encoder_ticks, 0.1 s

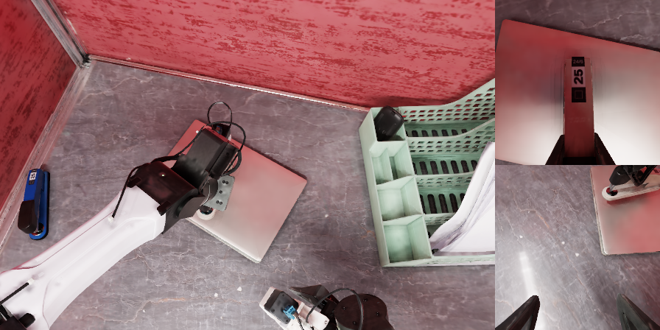R joints 34 77 50 -24 -25 -26, 255 -57 143, 25 65 -72, 93 -37 0, 80. L joints -24 120 96 -41 -9 -17, 468 126 83, 44 -3 -90, -9 -100 -1, 25. Camera 242 -4 761, 38 10 -92, 23 -97 -1
2432,2924,2618,1770,1768,1752,80,1779,3414,3136,1584,1948,1860,25

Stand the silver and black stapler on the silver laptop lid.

2432,2924,2618,1770,1768,1752,80,1774,3421,3113,1651,1954,1878,0
